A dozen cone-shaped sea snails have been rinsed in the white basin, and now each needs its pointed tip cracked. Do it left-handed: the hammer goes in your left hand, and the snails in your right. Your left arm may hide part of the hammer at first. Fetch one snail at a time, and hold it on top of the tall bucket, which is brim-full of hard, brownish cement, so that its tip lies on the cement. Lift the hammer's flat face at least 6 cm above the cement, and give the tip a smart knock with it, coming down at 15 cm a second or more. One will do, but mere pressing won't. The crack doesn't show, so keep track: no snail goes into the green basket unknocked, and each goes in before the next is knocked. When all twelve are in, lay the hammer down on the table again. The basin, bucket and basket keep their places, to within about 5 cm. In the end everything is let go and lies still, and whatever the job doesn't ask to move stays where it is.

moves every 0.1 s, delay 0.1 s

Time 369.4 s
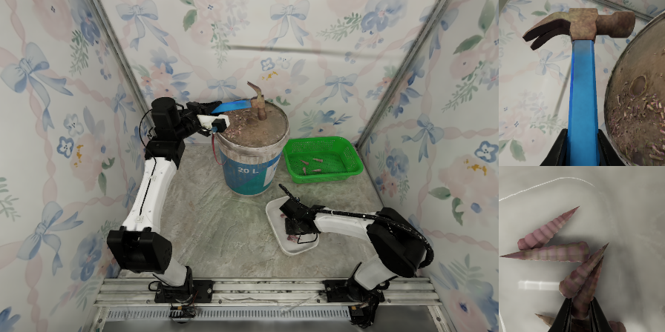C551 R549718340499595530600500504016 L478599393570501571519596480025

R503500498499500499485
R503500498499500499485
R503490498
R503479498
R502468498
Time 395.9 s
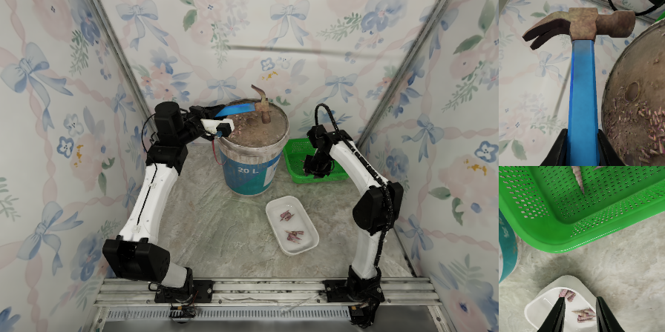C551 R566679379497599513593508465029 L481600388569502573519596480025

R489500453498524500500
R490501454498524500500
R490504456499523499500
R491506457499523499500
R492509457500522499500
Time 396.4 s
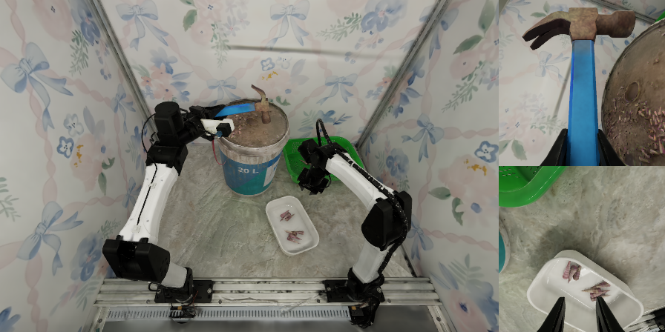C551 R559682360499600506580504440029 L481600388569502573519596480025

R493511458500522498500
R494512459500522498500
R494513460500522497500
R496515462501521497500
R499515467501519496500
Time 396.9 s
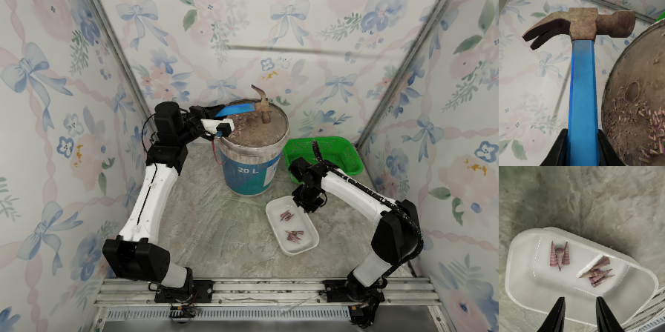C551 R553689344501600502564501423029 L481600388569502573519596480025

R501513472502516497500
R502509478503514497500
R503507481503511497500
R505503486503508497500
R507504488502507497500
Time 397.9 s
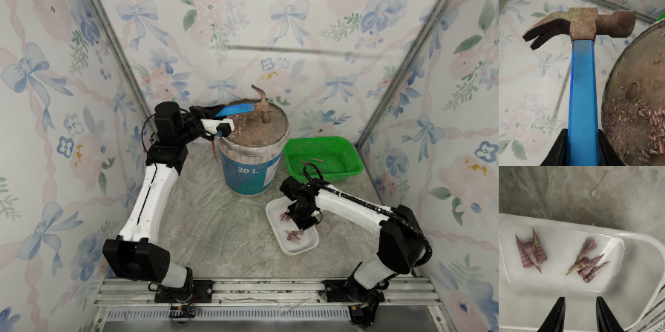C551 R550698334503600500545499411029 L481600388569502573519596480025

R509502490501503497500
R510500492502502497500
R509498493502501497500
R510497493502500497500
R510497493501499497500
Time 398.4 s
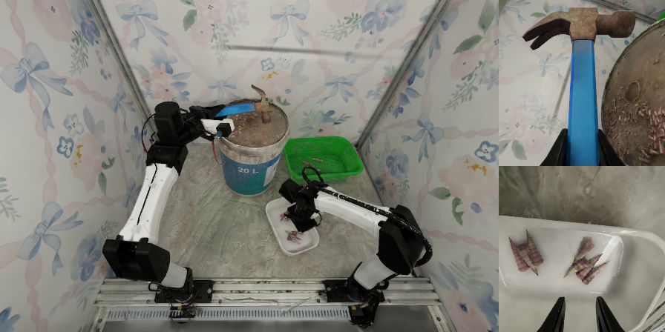C551 R550699333503600500543499410029 L481600388569502573519596480025

R510497493501499497500
R509498494501499497500
R507499495500499497500
R506500496499500497500
R504501497
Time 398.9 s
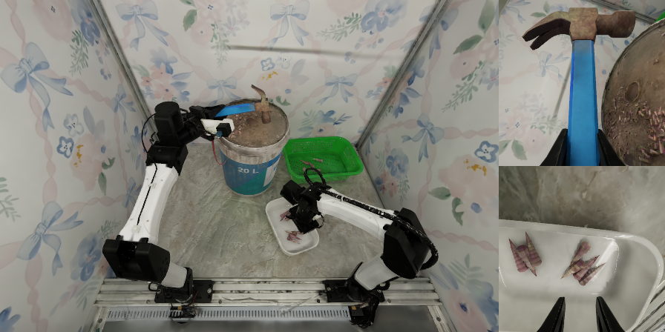C551 R551698332505600502543500410029 L481600388569502573519596480025

R502501498
hold
hold
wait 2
R506503503502505501500
R512505506504509502500
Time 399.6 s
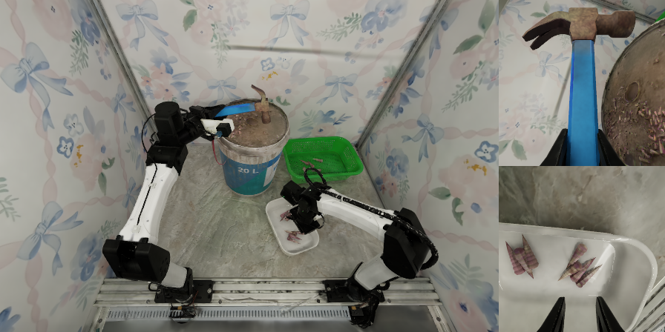C551 R552698331507600501543498410029 L481600388569502573519596480025

R514518509507514503500
R511526513510517504500
R506531514511516505500
R500523516510513505500
R494517518509509506500
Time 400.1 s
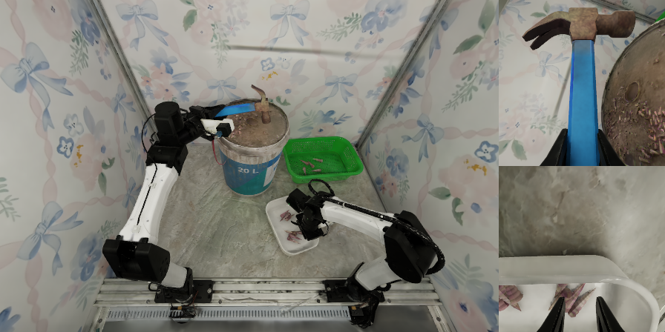C551 R559708329509600503529500404029 L481600388569502573519596480025

R492513519508505506500
R494515515506503504500
R496515511504502503500
R496514510503502502500
R497513509502502502500
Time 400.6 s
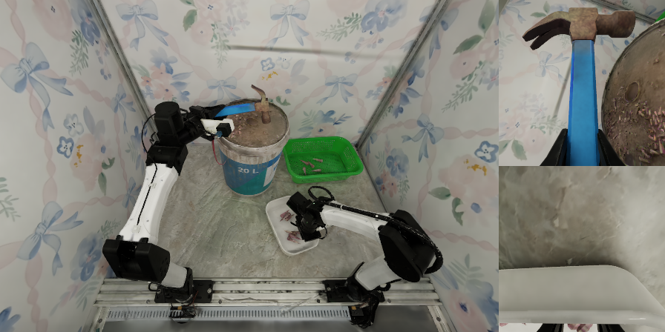C551 R558714331505600508524507403029 L481600388569502573519596480025

R497512509
R498510508
R498510507
R498510507
R499509506
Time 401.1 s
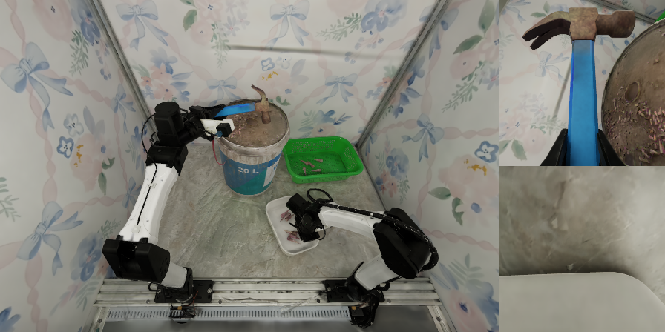C551 R558716332505599509524508403029 L481600388569502573519596480025

R499507505
R499505505
R499504506
R499503505
R499504505
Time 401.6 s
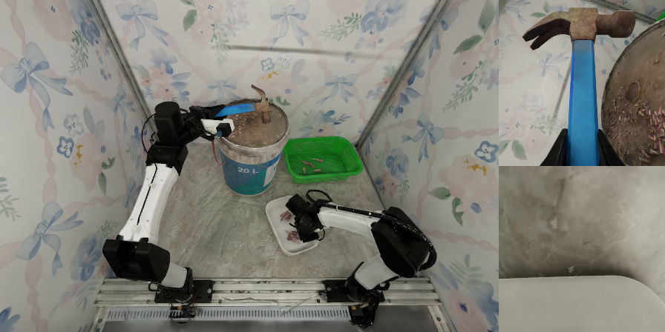C551 R558718333504599510524508403029 L481600388569502573519596480025

R499503504
R499502503
hold
hold
R499500501501500500471
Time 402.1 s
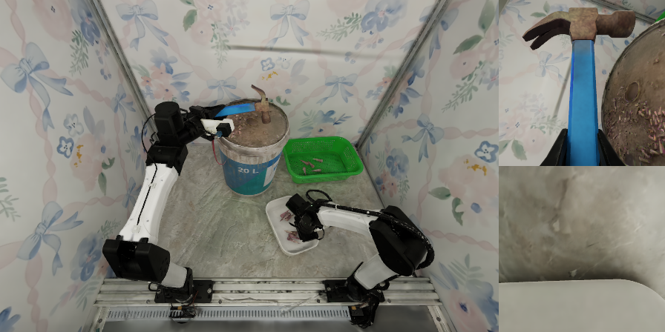C551 R558718333504599510523508403029 L481600388569502573519596480025

R500500501501500500471
R500500500500500500484
R501500499500500499484
R501500499500500499484
R501489499
R502478499
R502467499
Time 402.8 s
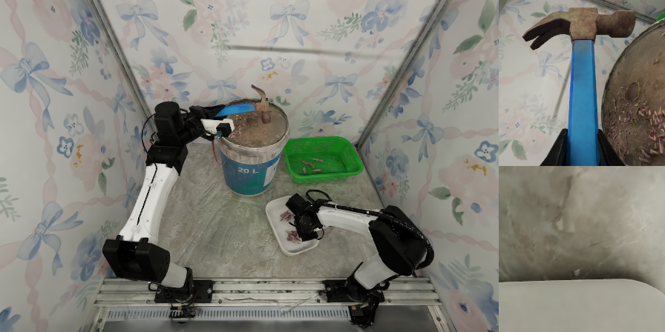C551 R558718333505599509523508403017 L481600388569502573519596480025

R500458501
R499466502
R501478499
R503489497
R502492498
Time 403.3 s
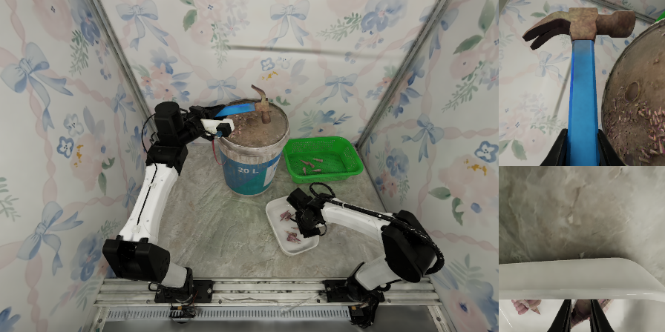C551 R557709334504599510523509403017 L481600388569502573519596480025

R500491501
R499491502
R499491503
R498493503
R499496501
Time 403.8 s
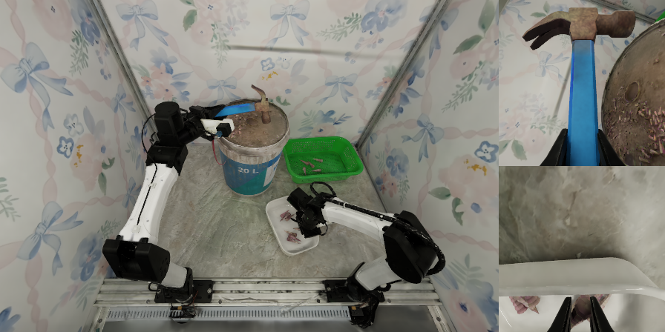C551 R558708334505599510522509403017 L481600388569502573519596480025

hold
hold
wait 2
R496498503500499500490
R493495504
R481498512500498500490
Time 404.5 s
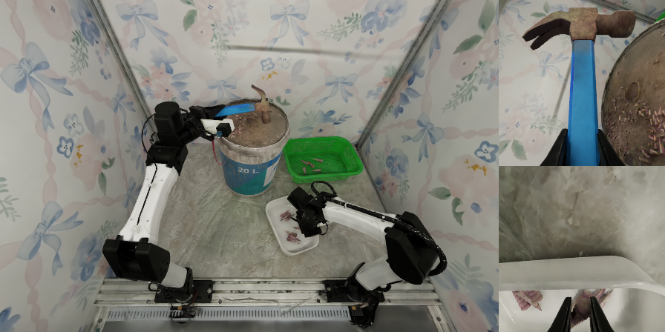C551 R557707334504599511522510403017 L481600388569502573519596480025

R471505517499497500490
R474510514498497499490
R484525511498499499490
R491536509498501499490
R494537508499502500490
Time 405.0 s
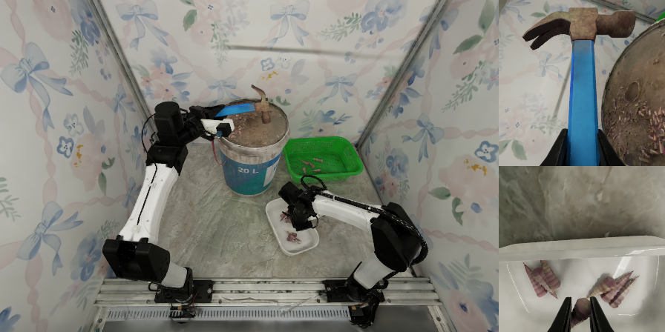C551 R550707340504599511524510404017 L481600388569502573519596480025

R497531505
R499520502
R499513501500501500514
R501513499499500499514
R502513497498500499512
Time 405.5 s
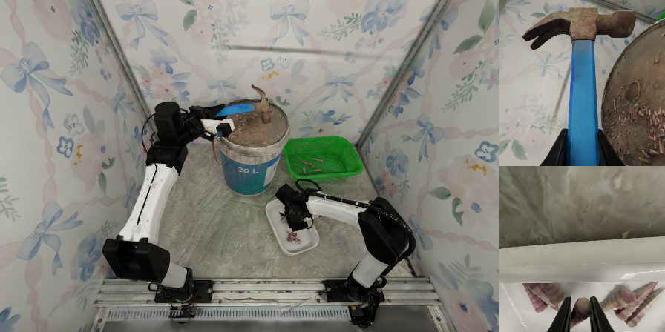C551 R548713342503599512523511403023 L481600388569502573519596480025

R503513497497500499500
R504513496497500498500
R503511496497500498500
R502496497
R500480499
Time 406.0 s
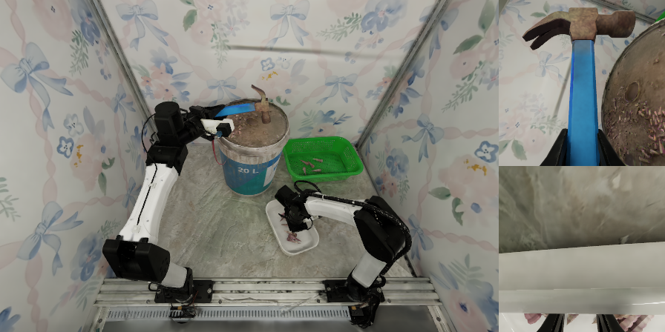C551 R548716342505599510523509403029 L481600388569502573519596480025

R500454499
R498431501
R499438501
R503458496
R508484489497500498500
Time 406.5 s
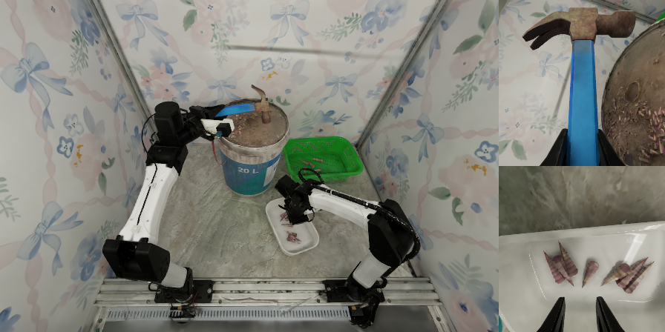C551 R546700344502599513523512403029 L481600388569502573519596480025

R508494490496500498500
R504493495
R502493496
R501493497
R500493498
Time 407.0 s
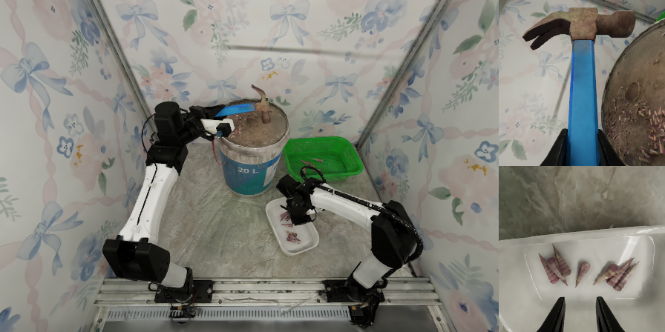C551 R549700342506599509523508403029 L481600388569502573519596480025

R499493499
R498493501
R497495502
R498497502
hold
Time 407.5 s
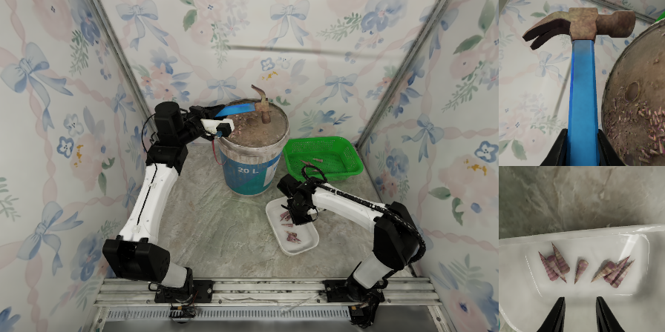C551 R548698341504599510523508403029 L481600388569502573519596480025

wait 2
R498504502498499503500
R497508503495498507500
R496516503491496513500
R494524501487494518500
R494535498488493515500
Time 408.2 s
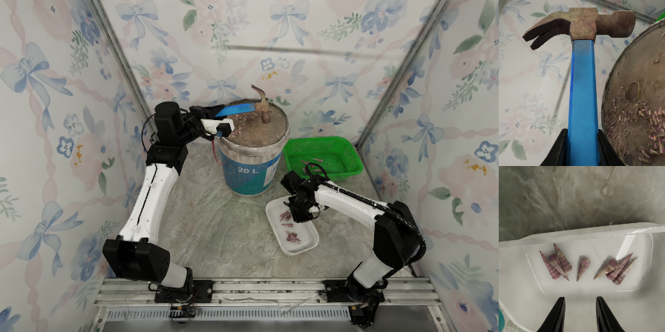C551 R549699343494600504521505402029 L481600388569502573519596480025

R492541495490493511500
R491541495493493507500
R491530496496494505500
R494519499498496504500
R496513499499497502500
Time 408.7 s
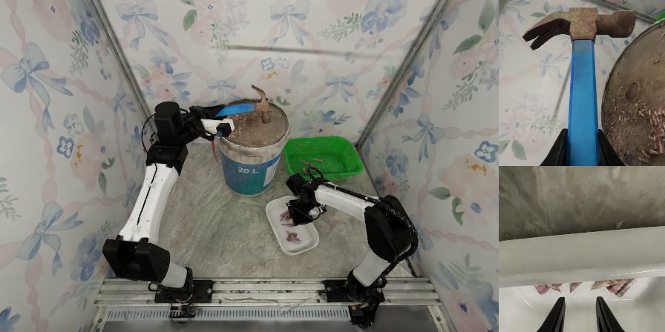C551 R547708342484599496525500403029 L481600388569502573519596480025

R499512498
R501512497
R501513496497498499500
R501511496
R501508497
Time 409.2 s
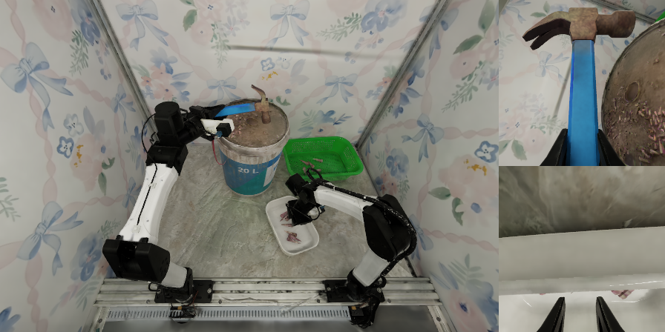C551 R547710342483598495527500404029 L481600388569502573519596480025

R501503499
R500506500
R500511500
R500514500
R500513500
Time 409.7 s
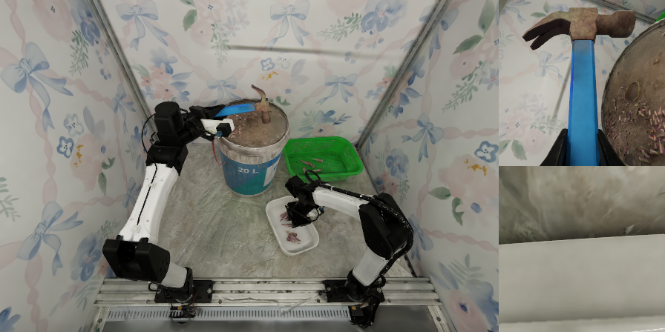C551 R547714342484598493528498404029 L481600388569502573519596480025

R499507502
R499506502
R499507502
R500509500
R500509500
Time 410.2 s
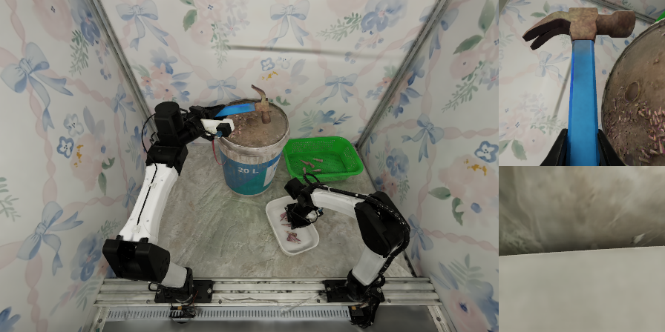C551 R547717342483598493528498404029 L481600388569502573519596480025

R500507500
R499504501
R500502501
R500502500
R500502500
R500502500
hold
R500502500
R500502499
R501502499
hold
R501502500
R501502499
hold
R501502499500501500471
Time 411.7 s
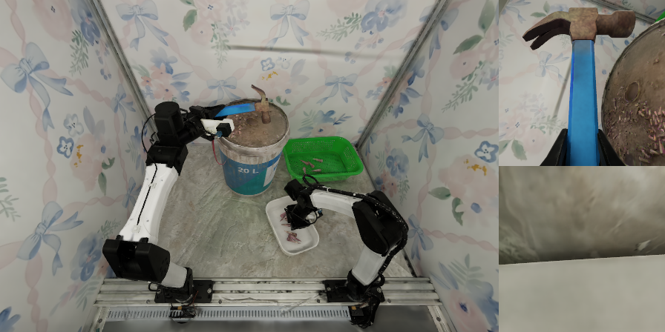C551 R547718342483598493528498404029 L481600388569502573519596480025

R500502500500501500471
R502501496499500499485
R503501497499500499486
R503502497499500499486
R503502497499500499486
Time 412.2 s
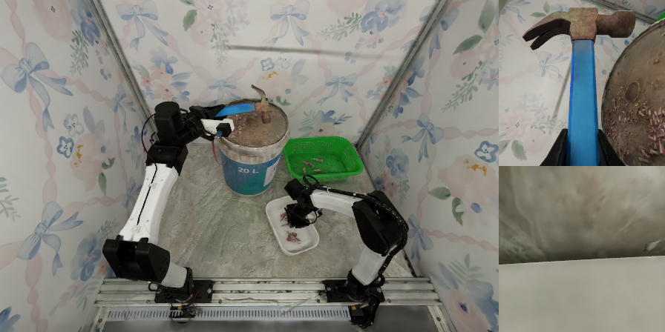C551 R546718343482598495527500404015 L481600388569502573519596480025

R502491497
R502480497
R502469497
R502458498
R499460502
R499466503503501501490
R500476501
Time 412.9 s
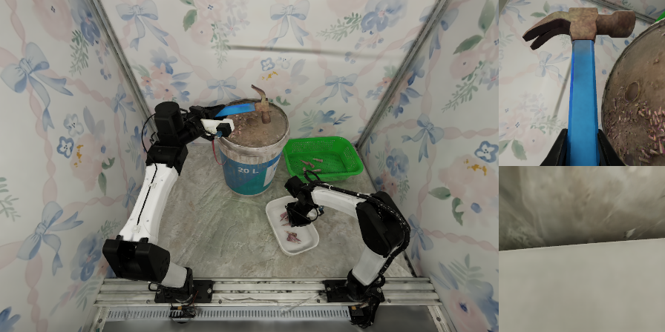C551 R547713342484598492527497404015 L481600388569502573519596480025

R500480501
R499481504503500501490
R498481505504500502490
R498482505504500502490
R498487504503500501490
